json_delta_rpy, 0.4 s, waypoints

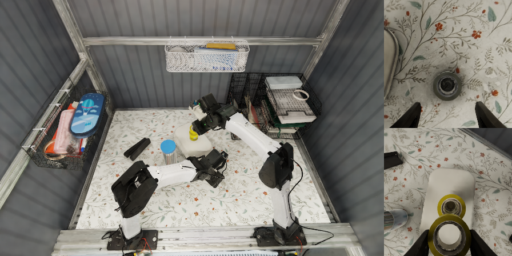R 437 20 199, 45 36 -82, 61 -80 -1, 46. L 256 -50 58, 33 -36 -87, -75 -66 -1, 69. Camera -133 62 889, 63 -1 -77, -2 -100 0

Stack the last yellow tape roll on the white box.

{"right": {"position": {"x": 2.8, "y": 0.4, "z": -1.1}, "rotation": {"roll": -0.7, "pitch": -0.4, "yaw": -1.0}, "grip": 0.00}, "left": {"position": {"x": 3.4, "y": -5.7, "z": 2.8}, "rotation": {"roll": -0.6, "pitch": -0.1, "yaw": -0.4}, "grip": 0.78}}
